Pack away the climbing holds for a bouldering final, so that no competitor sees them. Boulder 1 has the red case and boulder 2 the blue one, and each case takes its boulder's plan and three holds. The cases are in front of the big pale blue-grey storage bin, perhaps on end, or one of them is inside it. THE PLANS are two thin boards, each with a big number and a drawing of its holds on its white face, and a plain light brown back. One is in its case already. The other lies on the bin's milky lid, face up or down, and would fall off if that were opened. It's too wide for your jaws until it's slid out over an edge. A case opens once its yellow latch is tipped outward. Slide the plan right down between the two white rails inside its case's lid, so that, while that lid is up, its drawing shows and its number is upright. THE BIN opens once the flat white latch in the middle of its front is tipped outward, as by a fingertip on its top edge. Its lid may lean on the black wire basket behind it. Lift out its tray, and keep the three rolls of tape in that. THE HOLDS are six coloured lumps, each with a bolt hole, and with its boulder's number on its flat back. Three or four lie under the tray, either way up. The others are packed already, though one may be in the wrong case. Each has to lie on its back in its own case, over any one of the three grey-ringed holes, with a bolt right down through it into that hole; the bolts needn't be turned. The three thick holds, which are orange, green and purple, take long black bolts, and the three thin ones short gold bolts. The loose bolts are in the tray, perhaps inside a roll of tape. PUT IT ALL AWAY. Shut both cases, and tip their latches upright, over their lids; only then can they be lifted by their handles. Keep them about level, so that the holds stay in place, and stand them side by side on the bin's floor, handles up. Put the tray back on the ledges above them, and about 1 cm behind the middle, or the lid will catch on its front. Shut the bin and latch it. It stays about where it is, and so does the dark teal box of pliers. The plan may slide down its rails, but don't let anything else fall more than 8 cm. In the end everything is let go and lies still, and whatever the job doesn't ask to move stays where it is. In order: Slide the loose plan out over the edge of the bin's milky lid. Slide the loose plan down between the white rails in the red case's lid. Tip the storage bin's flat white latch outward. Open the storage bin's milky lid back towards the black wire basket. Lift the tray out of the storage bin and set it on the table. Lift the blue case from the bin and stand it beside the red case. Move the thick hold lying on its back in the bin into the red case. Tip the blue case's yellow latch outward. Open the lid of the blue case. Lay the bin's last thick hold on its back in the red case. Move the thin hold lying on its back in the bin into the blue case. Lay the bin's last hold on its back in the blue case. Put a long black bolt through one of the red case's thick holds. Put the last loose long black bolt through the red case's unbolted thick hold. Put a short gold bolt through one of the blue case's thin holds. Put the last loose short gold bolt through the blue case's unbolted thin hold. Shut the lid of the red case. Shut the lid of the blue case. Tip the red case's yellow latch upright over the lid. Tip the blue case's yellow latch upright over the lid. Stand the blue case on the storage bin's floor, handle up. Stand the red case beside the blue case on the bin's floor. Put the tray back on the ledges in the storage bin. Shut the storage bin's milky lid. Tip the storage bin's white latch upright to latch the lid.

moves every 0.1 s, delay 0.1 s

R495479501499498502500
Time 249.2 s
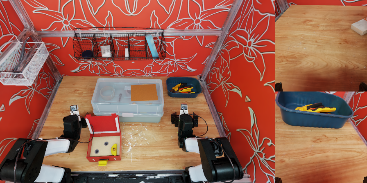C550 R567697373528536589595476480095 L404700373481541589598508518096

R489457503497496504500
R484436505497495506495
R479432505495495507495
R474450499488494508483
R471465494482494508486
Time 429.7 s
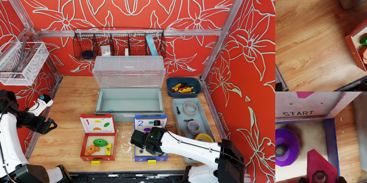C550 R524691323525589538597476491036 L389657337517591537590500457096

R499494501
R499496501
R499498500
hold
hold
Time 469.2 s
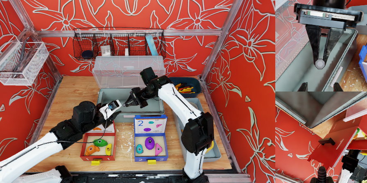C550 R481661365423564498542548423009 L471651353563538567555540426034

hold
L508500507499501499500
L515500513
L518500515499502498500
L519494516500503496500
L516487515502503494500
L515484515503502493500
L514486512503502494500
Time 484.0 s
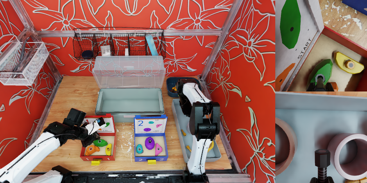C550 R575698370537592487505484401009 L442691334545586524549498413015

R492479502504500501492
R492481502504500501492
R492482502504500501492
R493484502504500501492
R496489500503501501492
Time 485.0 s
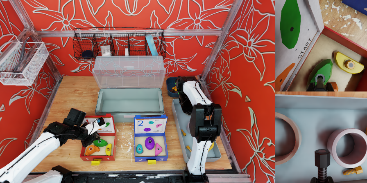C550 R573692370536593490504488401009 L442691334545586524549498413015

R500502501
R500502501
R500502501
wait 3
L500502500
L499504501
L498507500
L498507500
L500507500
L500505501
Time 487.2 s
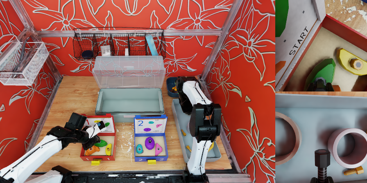C550 R573692370536593490504488401009 L441699333545586524550497414015

L503502502
L503501502
L503502502
L503501502
L502501502
L502501501
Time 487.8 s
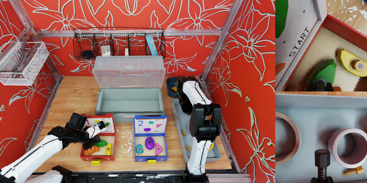C550 R573692370536593490504488401009 L441700334545586524550498413015

hold
hold
hold
hold
hold
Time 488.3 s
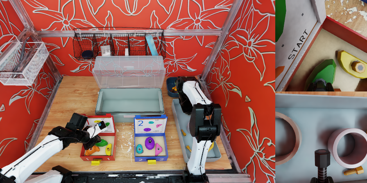C550 R573693370536593490504488401009 L442700334546586524549498413015

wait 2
L499502500
L499502500
L499503499
L500503499
L499504499
L499505499
L499505499
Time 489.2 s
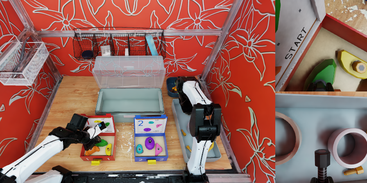C550 R573693370536593490504488401009 L442701334545586524549498413015

L500507500
L501508501
L501509501
L501506501
L500505499
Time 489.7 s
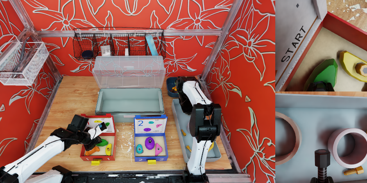C550 R573693370536593490504488401009 L442703334546585525549499413015

L499505498
L499505499
L499505499
L500504498
L500504499
L499504499
L500504499
L500504498
L499504499
L499504499
L500504499
R499498501501498500492 L500504499498500500515
R497495501502496500492 L499504498498500500515
R495493502503495500492 L499504498499500500513
R494491501503494500492 L498504496
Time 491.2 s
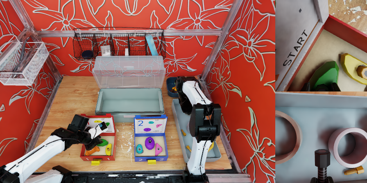C550 R572693371536593491505488401009 L443704335546585525550499413028

R495489500504493500492 L498504496
R495486499505493500492 L497504496
R496484500506493500492 L498504496
R495484500506493500492 L498504496
R490478502508488500492 L498493496
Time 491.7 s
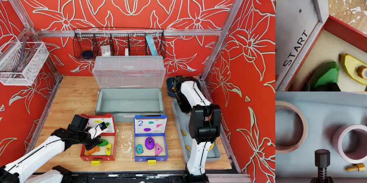C550 R569691372536593496513491401009 L443704335547585526550499413029

R483472502510482500492 L498483496
R479466502512478500492 L498468496
R477463502514476501492 L499453498
R481468502513479500492 L495443503
R483474502511481500492 L489442503503501500500
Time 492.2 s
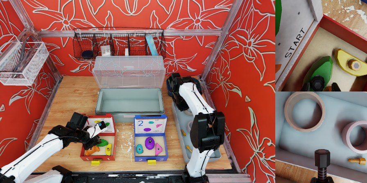C550 R562682373534593513533501406009 L442699333545587522550496413029

R484478503510482500492 L483446500502502501500
R490484503508487500492 L488461498501503500500
R489483502508488501492 L489462496501504499500
R487481502509487501492 L487460496501504498500
R483479501511485502492 L484450500502503497500
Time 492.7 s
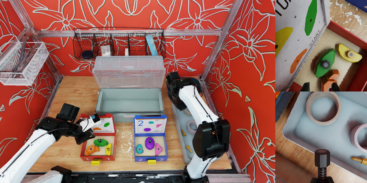C550 R556675373530591528552509415009 L435683334542588523552498414029

R487482501509488502492 L490458501503504497500
R485480501510486502492 L496459493505507496500
R482479502511484502492 L501458486507509495500
R480479501511484503492 L502454487510509494500
R477476501513482503492 L507450483515511493500
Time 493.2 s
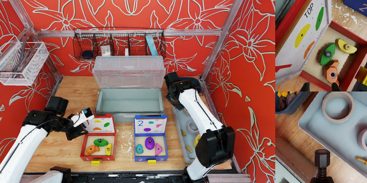C550 R551670373525589539565515426009 L430670334543587524550499413029

R476475502514481503492 L512450478517513493500
R478479502512483503492 L513455479516512493500
R477477503513483503492 L515453479517513493500
R475476503514482503492 L516452478518514493500
R477479501513483503492 L515456481517513494500
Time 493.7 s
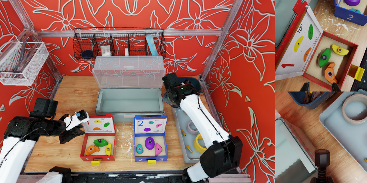C550 R543663372515584552578522442009 L432657327550580532541511409029

R475477501514482503492 L516453479519514493500
R473475501515481503492 L517452478519515493500
R475477501513483503492 L516456480518513493500
R472476500515481504492 L521473496513509494500
R469474500516479504492 L525490510509506495500
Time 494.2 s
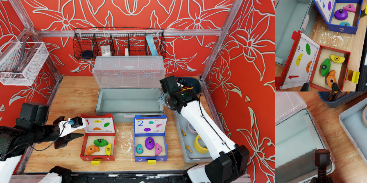C550 R535658371503578562588527462009 L437644320559571538527526407029

R464473497518476504492 L520496512508502496500
R461470497519474504492 L510495510507497496500
R461470496520474504492 L503487508508496496500
R460470495520474504492 L501483506508497496500
R459471494520474505492 L502483506507498496500
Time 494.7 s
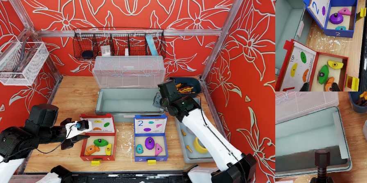C550 R523653368484569570595531491009 L443647320562570536523527407029

R458470493521473505492 L502484505507499496500
R458470491521473505492 L502484504507499496500
R458469490522473505492 L502485504507499496500
R458469488522473506492 L502486503506500497500
R458469487522474506492 L501489502504500498500
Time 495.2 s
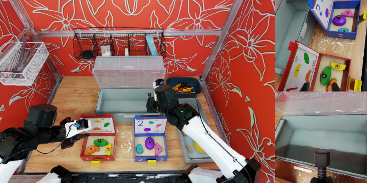C550 R509650363462558572592530525009 L443645321562568538525530408029

R458469485522474506492 L501492502503500499500
R458468484523473507492 L501494501
R459469482523473507492 L500498500
R459469480523473507492 L500499500
R459469478524473507492
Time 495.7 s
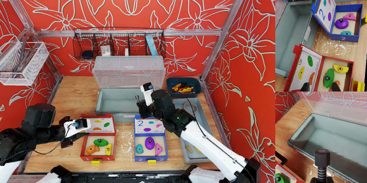C550 R495648358441547566580523555009 L443643321563566541525532409029

R460470477524473508492
R461473476524473508492
R462474475523473508492
R462476474523473508492
R462480473523473507492
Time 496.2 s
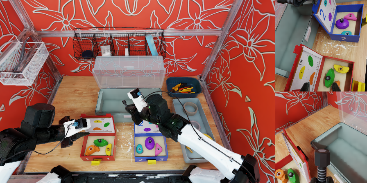C550 R482645350422535552559511580009 L443643321563566541525533409029

R464486472523473507492
R466488472523473507492
R469491473523473507492
R470493473523473508492
R472497473523473509492
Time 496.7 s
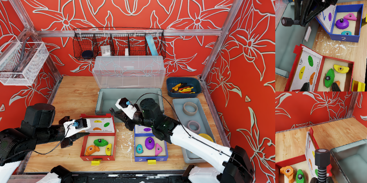C550 R470647343411528535536497593009 L443643321563566541525533409029

R473500472522472509492
R476499473522473510492
R480496474520475511492
R484493475518478512492
R490488480514484511492
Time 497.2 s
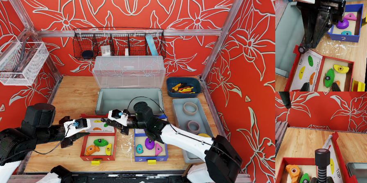C550 R460655336403522511506480598009 L443643321563566541525532409029

R493488482513486510492
R495489484511488510492
R495493485510488509492
R495496486509488508492
R496496486509489508492
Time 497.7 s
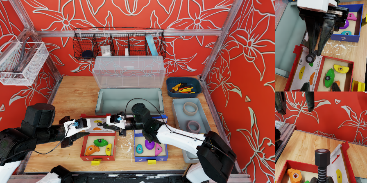C550 R456657332401516501496472596009 L443643321563566541525532409029

R496495486509489508492
R497495485508490508492
R498493487507491507492
R500492489506493506492
R502490490505494506492
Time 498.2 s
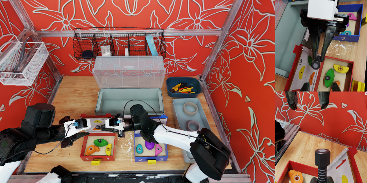C550 R454659331401514495490468594009 L443643321563566541525532409029

R502490491505495506492
R502491492505495505492
R502492492504495505492
R502493493503496504492
R502494496502498503492
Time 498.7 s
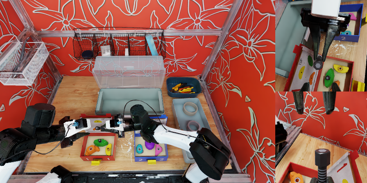C550 R454658329401512491488465593009 L443643321563566541525532409029

R501495498
R501496499
R501497500
R501498500
R501498500
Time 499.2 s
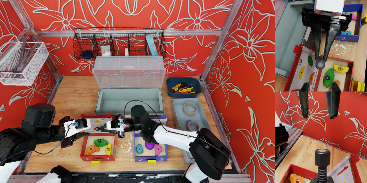C550 R454657328401510490487463592009 L443643321563566541525532409029

R501498500
R501498500
hold
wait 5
L508504507500500499500
L514506513500501498500
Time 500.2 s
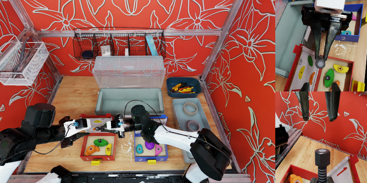C550 R455656328401509490487463592009 L443643321563566541525532409029

L516508516
L515511517501499498500
L513511514502498498500
L511509512503498497500
L508506510503498497500
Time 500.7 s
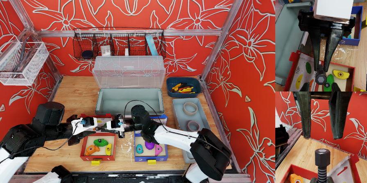C550 R455656328401510490487463592009 L449647324565566538523530408029

L507505509503498498500
L506505507502499498500
L506507506
L505508506
L504507505
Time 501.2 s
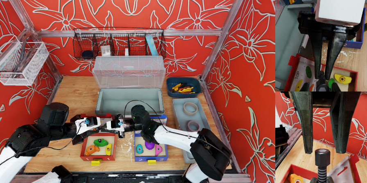C550 R455656328401510490487463592009 L451649326566565539524531408029

L503505503
L501504502
L501504502
L500504503
L500503503
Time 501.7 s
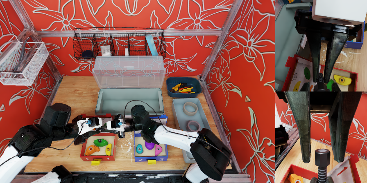C550 R455656328401510490487463592009 L452650326566565539525530408029

L501503502
L501503502
L500502502
L500500502501499500472
L500499501501499500472
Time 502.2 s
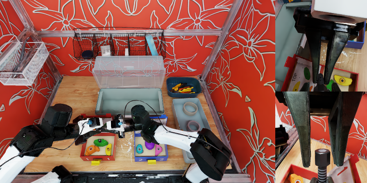C550 R455656328401510490487463592009 L452651327565565539525530408022

L500500501501500500486
L500500501501499500486
L500500501501500500486
hold
hold
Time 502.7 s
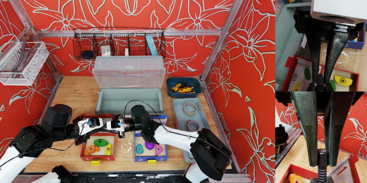C550 R455656328401510490487463592009 L452651327565564540525531408015

hold
hold
R500500500500500500518
R500500500500500500518
R500500500500500500514
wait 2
L500501498
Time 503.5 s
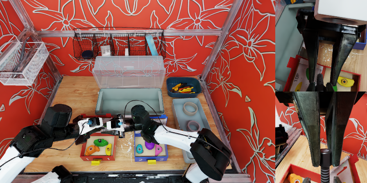C550 R455656328401510490487463592025 L452651327565564541526532409015

R515499502
R529497504499501499500
R542496504
R532496503
R531498502496501496500 L493512497494500504490
R533501503492503492500 L486523497490499508490
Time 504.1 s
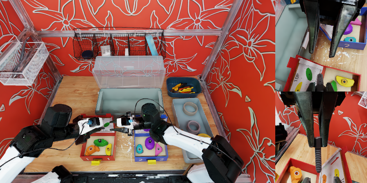C550 R465653330401509494491463592025 L452651327565564541526532409015

R537502504490505490500 L481529496487499510490
R541501506489508489500 L479534494485499511490
R541504506487508488500 L479538492483500512490
R538505506487508488500 L480535490484500511490
R539501506487508489500 L480535489484501511490
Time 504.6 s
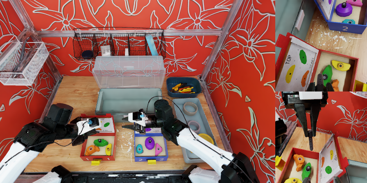C550 R480651333402518504499473596025 L445661328555577534526523406015

R540498505487509490500 L479535489484501511490
R538498504488508491500 L480533490484500510490
R538498503488509491500 L479534489484500511490
R539499502487509492500 L479536489484500511490
R536500501488508493500 L480534490485500511490
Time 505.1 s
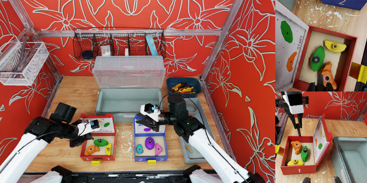C550 R496649338406530518514486598025 L437674327543588519526508404015

R537499500487509493500 L485533492490500508490
R538498499487510493500 L490533494494500505490
R532497498489508495500 L493528495497500503490
R534498497488509495500 L495515499
R536500497487510494500 L497504502
